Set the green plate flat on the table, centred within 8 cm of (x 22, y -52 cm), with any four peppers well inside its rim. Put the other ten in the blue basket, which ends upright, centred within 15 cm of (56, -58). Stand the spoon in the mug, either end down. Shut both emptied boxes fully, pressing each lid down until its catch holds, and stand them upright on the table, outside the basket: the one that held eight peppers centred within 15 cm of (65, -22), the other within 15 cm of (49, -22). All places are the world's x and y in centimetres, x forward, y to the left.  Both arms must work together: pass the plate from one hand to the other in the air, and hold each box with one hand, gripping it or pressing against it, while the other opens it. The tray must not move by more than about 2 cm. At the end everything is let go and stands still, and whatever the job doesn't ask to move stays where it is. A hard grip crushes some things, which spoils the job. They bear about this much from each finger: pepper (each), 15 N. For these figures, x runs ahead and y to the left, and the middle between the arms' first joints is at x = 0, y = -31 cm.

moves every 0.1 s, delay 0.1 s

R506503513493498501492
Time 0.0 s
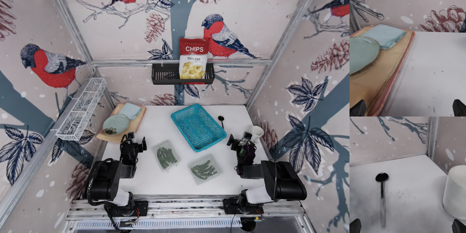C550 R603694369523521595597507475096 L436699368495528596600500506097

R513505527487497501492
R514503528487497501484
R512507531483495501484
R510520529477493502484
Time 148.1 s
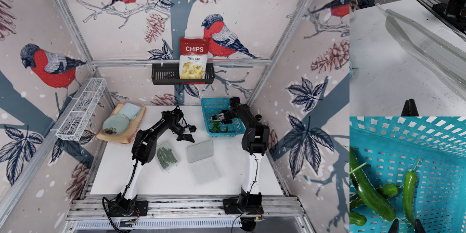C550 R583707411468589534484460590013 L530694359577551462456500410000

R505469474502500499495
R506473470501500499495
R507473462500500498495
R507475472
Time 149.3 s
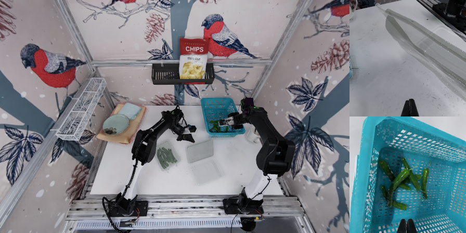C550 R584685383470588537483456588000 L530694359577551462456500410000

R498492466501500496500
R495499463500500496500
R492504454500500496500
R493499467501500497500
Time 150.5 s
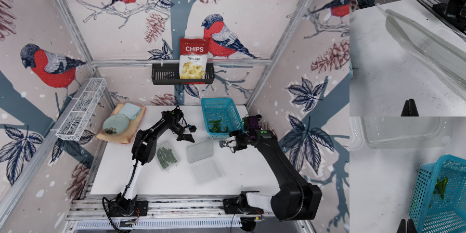C550 R577681351475587542477453585000 L530694359577551462456500410000

R496504465499503497500
R495507463498503497500
R493509454498503496500
R497506464498503497500
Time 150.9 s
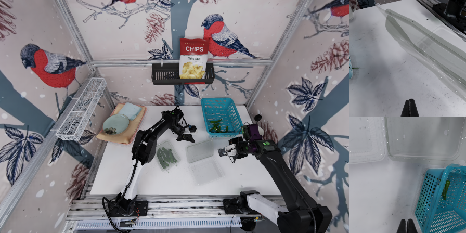C550 R573680338476586544475451583000 L530694359577551462456500410000

R497510465498504497500
R496515464497505496500
R491520456497504496500
R497514468498505497500
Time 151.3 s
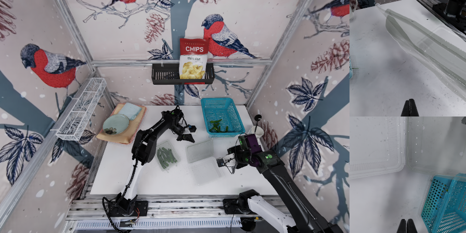C550 R570681328476586544472450582000 L530694359577551462456500410000

R499518473499507497500
R496524475499508496500
R490531468499506495500
R496522479500508497500
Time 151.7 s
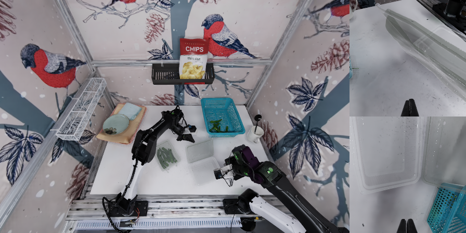C550 R564687315476587543467451581000 L530694359577551462456500410000

R499521483502511497500
R497522483503512498500
R491527476503509497500
R497520485503511499500
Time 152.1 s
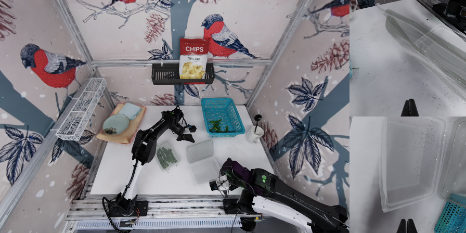C550 R560692307477588542465452581000 L530694359577551462456500410000

R498520489504514499500
R496523488504513499500
R491526483504509498500
R493522488504510500500
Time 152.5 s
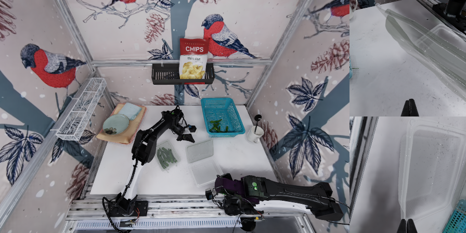C550 R557699299481589542465453581000 L530694359577551462456500410000

R494519498505510503500
R495517504505509505500
R497517507504507504500
R496515506504504503500
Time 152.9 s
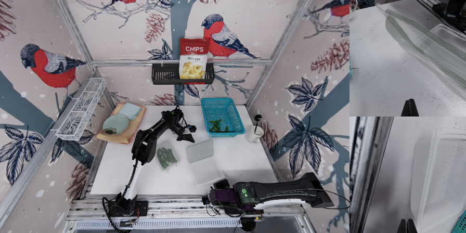C550 R556706296485588544469453583000 L530694359577551462456500410000

R496512506504503503500
R496511506504502502500
R497510506504502502500
R498510506504502502500
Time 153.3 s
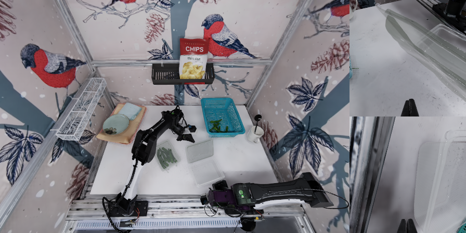C550 R554710296484588544470453583000 L530694359577551462456500410000

R498510506504502502500
R499508505504502501500
R500505505503502501500
R500503506503502501500
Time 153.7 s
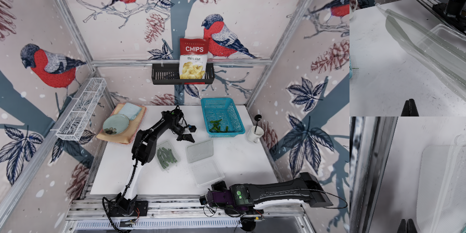C550 R554712296484588545471453583000 L530694359577551462456500410000

R501502505503502501500
R502503505503501500500
R503503505503501500500
R503502505503501500500
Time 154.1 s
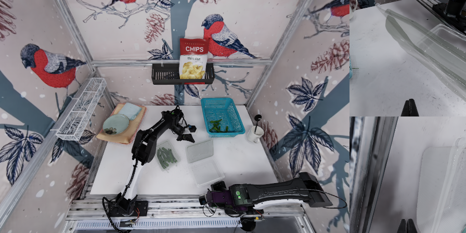C550 R554713297484588545471452583000 L530694359577551462456500410000

R502500504
R500499503
hold
hold
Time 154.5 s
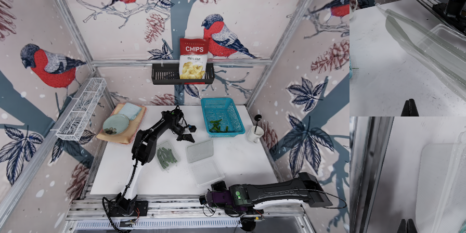C550 R554713298485587547471451582000 L530694359577551462456500410000

hold
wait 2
R498500506 L504491488
R496500513 L507482477
R495500512 L507481476
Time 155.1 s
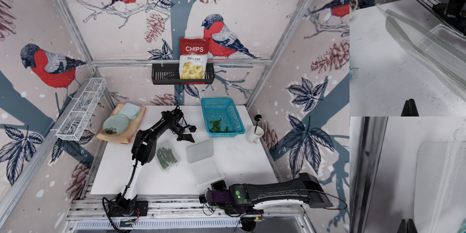C550 R554713300486586548474450582000 L529693357577551462456499410000

R494501505499497499500 L512477471
R495502498499495499500 L513480470
R496502497498496499500 L510489475
R497501497498497500500 L512490473
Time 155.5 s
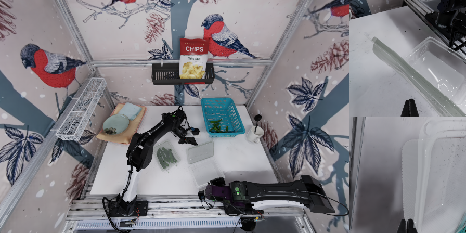C550 R553713302485586549474449582000 L532685348577551461455500411000

R497502497498498500500 L514493470
R498501497 L511496473
R499501498 L514498471
L515502471
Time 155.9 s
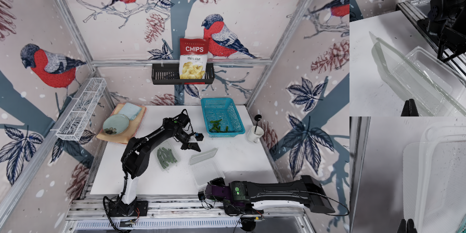C550 R553713302484586548473450582000 L536681336576551460454499411000

L513506475
R501500496 L515511474
R502500493 L516514474502498498500
R503500492 L513515479502498498500
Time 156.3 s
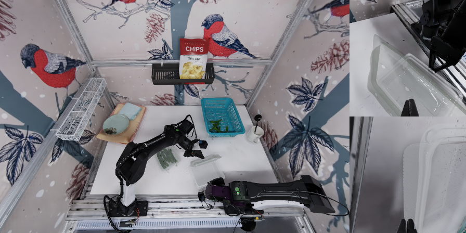C550 R552713301484587547472450582000 L539683326576552460455498411000

R506501491 L514519480502498498500
R509500490 L515523482503498497500
R509500492501502498500 L512522485503497497500
R510500493502503498500 L511525488503498497500
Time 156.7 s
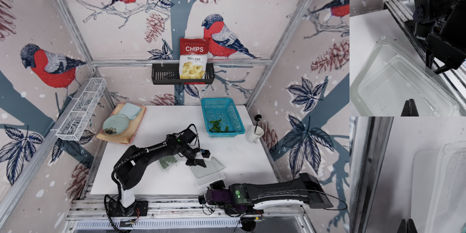C550 R552713297482587545470451582000 L542692316575552459455495411000

R510499495502504498500 L511523493503498496500
R509498496502504499500 L509519497503498496500
R508498499502504499500 L508520498503498496500
R506497501502503499500 L507521498503499497500
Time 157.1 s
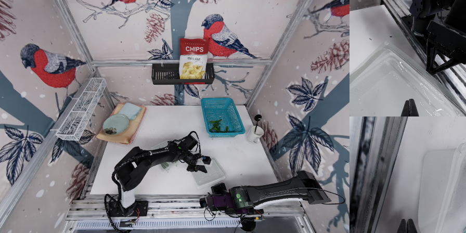C550 R553714294482588545471452583000 L543696314576552461455497411000

R505497502503502499500 L505524498
R504497502503502499500 L505524498
R504497502503502499500 L503523499
R504497503503502500500 L502522499
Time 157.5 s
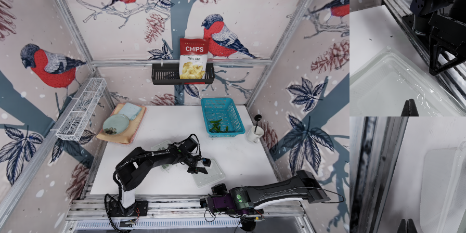C550 R554714294483587545472451583000 L544699313577551462456500410000

R503497503 L500524499
R501497502 L498526498
L497526497
L496525497498499503500
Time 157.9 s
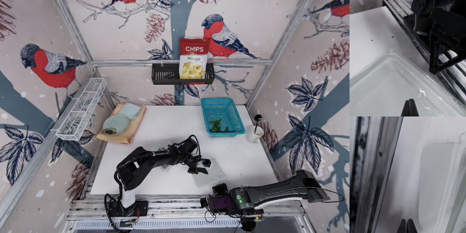C550 R555713295484586548473450582000 L545701313578550463456502410000

L497524498498499503500
L498521499
L497521498
L497520498498499503500
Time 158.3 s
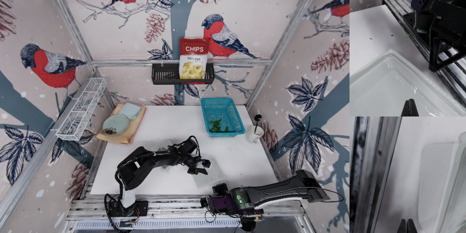C550 R555713295484586548473449582000 L545702313578550463456503410000

L496521497498499503500
L496521497498500503500
L496521498498500503500
L496520497498499504500
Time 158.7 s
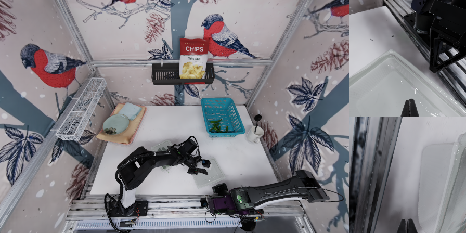C550 R555713295484586548473449582000 L545702313579548463455504411000

L495519497498499505500
L493518498498498506500
L493518498497498507500
L493518498497498507500
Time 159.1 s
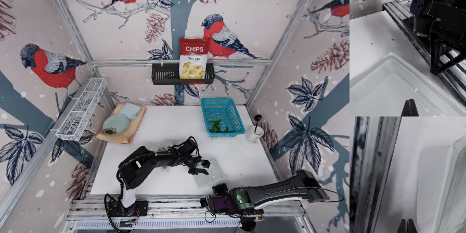C550 R555713295484586548473449582000 L546702313580546462454506411000

L493518499497498508500
L493518498497498508500
L493518498498498508500
L493518499498498508500
L493518499497498508500
L493518499498498508500
L493518498498498508500
L490503499497497508500
L488488499497495509500
L486474499497494509500
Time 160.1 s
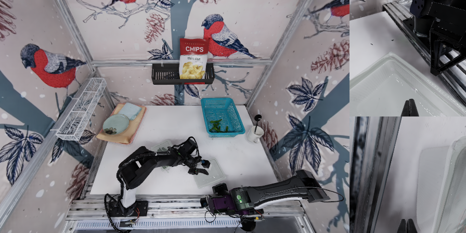C550 R555713295484586548473449582000 L546702313580546462455505411000

R502489492499503501540 L474474500497490509500
R505477485498506502540 L465474502499486506500
R507470481497509502540 L461474504500485502500
R512477487497515502540 L460474507502483500500
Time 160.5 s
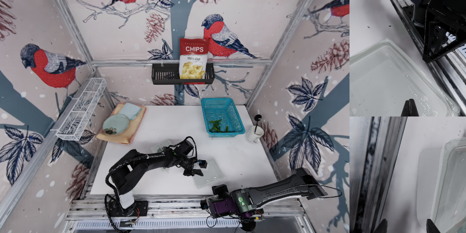C550 R553708291480586546474450582044 L536701311577555467464495407000

R516486494496520501540 L463474509503483499500
R516493497496521501522 L464476508503483499500
R512495498496521502507 L465476509503483499500
R508496498495521504500 L463478509503483499500
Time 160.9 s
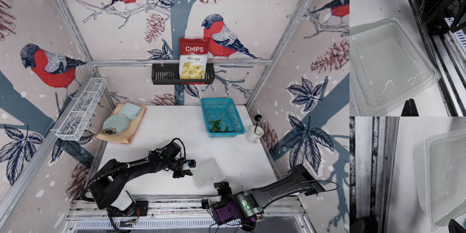C550 R554702288484588545490453588089 L520699311579560483484493402000

R506497498495520504500 L463479509502484499500
R504499499495520504500 L462480508502484500500
R503500500495520505500 L461481506502484500500
R502501502495520505500 L461483504502484501500
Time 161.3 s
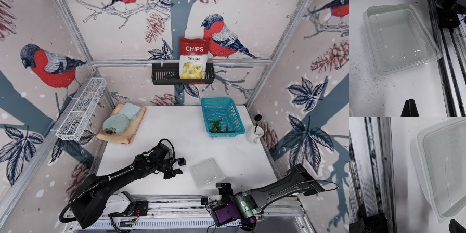C550 R554701287487589544504456590089 L508697313578562496501492400000

R501501503495521505500 L460485503502484501500
R499501503495521505500 L459486504501484502500
R498502502495520506500 L459487503501484502500
R497503502494522507500 L474488501501490501500
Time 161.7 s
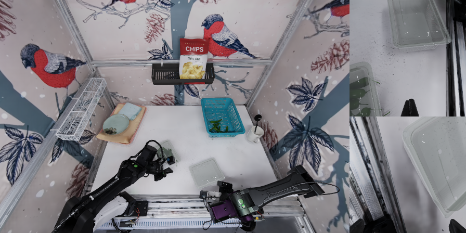C550 R554701287491590542522460589089 L494695314575565510520493402000

R494504503493524509500 L488490498502496499500
R492504503492527510500 L498491498
R491505503492527510500 L501489501503501497500
R490505503492527511500 L502487503504501497500
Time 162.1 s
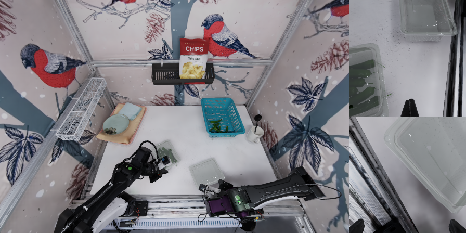C550 R553702289494592538546469583089 L489696313572568513527490404000

R489505503492527511500 L503485504505501496500
R489504503493528511500 L503485504506501496500
R489504503493528511500 L503485504505501496500
R489504503492528511500 L503488503504502497500
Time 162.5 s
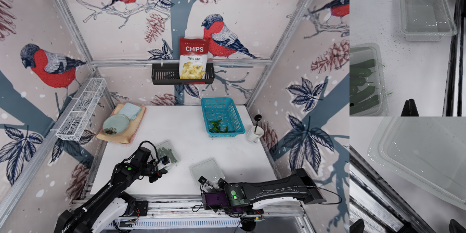C550 R550703290495594534566478572089 L488695313573567515527491404000

R490504503492528511500 L504491503503502498500
R492505503492528511500 L503494501
R494505503492528511500 L502498500
R508507505493525510500
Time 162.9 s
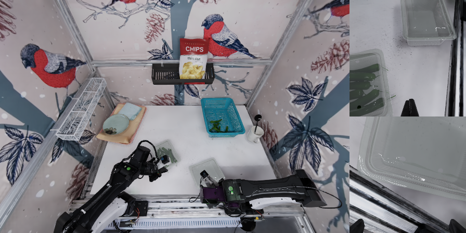C550 R548704291495596528584489554089 L489693314574565516526494404000

R519510505494522508500
R523511504496516505500
R519517503497510502500
R513521504498506499500
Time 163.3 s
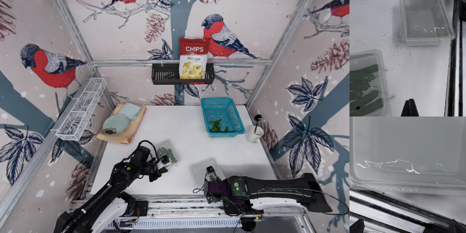C550 R552705293490596525593500536089 L489693314574565516526494404000

R511523505498504498500
R506520505
R504517504
R504516503
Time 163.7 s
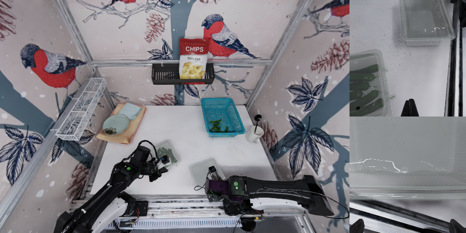C550 R554710294493597524594499533089 L489693314574565516526494404000

R504515503
R504515504
R505515504
R505513503
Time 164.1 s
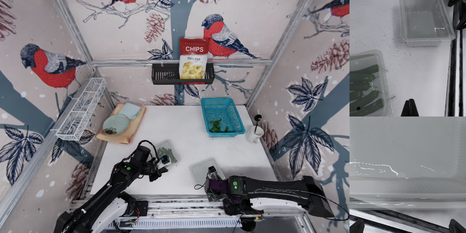C550 R554713295492597524594500533089 L489693314574565516526494404000

R504511501
R504508500
R505508500
R506508500
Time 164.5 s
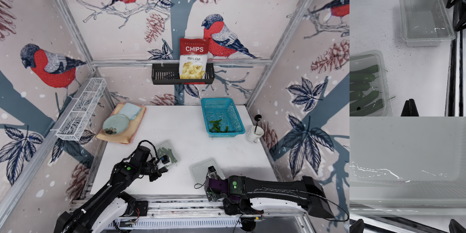C550 R554713295491597524594500533089 L489693314574565516526494404000

R506508500
R505506500
R502503500
hold
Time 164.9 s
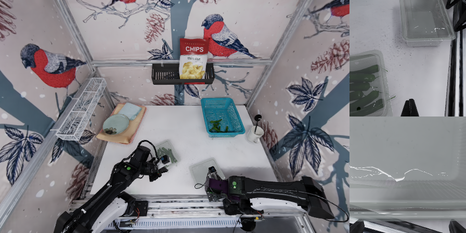C550 R555715295493597524594499533089 L489693314574565516526494404000

hold
hold
hold
R494500510 L490500512501495505528
R488500520500499500500 L480501524502490510528
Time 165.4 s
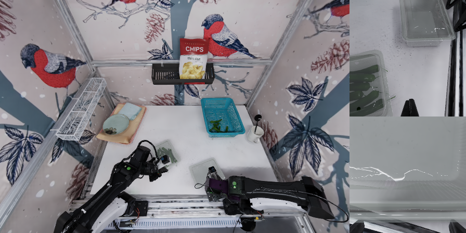C550 R555715296493597524595499533089 L489693314574565516526494404006

R486499520 L479502524502490511517
R479498526501496502500 L475506524501489514500
R474496534502496505500 L472511522500489517500
R474495536502498505500 L472509522500489516500
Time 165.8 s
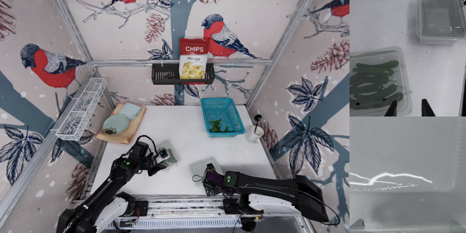C550 R554718303498598522595495530089 L483691323566571525536500407027

R473494539503497505500 L470509524501488517500
R472493541503496505500 L468510524501487518500
R474493539503497505500 L469510522501488517500
R474493541503497505500 L468509524501487517500
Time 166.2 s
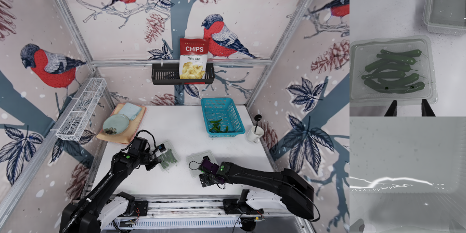C550 R550719313497598522596496529089 L477692331554577533545506411027

R474492542502497504500 L466509526501486518500
R476492540502498504500 L469508523500487517500
R476492541502498504500 L468507524501487517500
R477493542502498503500 L466507525501486518500
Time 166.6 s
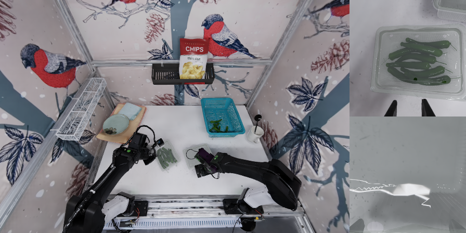C550 R545719325496598522596497529089 L470692339539583540553515417027

R479494539502498502500 L467507523501487516500
R478494540502498503500 L466507525501486517500
R479494541502498503500 L465506526502485518500
R481495539502499502500 L468504525502486516500
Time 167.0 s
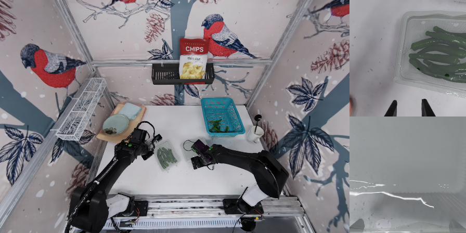C550 R540718336495597522596498529089 L463694347523587544560523423027

R481495540 L466504527503485517500
R481496541 L465503529503484517500
R484496537501500502500 L467502527503485516500
R485496538 L466502527503484516500
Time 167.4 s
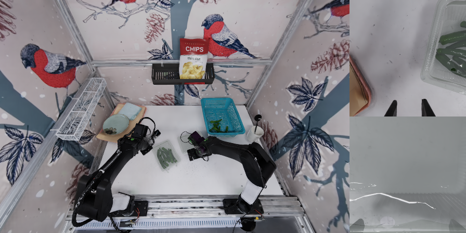C550 R535718349494597524596499528089 L456695355506588547563533430027

R485497537 L464501528504484517500
R485497535 L467501525504485515500
R486498536499500500500 L465501526504484516500
R487499536 L464500527504483517500
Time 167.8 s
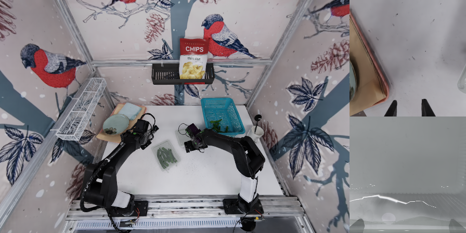C550 R530718363493597525596500527089 L448696364487586549565544439027

R488499533 L466500526504484516500
R489500533 L465501526504483516500
R489500533498500499500 L463501525504483517500
R489500532 L465501523504484516500
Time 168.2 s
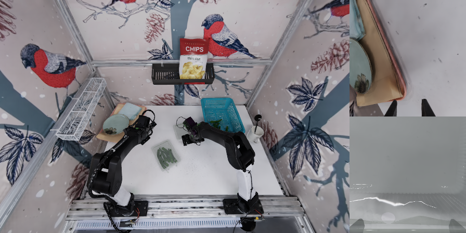C550 R527718374494597525596499526089 L442696372472583549565553446027

R489500533 L464502523504483517500
R490501533497501499500 L463503524504483518500
R490501530 L465503522504484517500
R498491507497500499500 L463504523504483518500
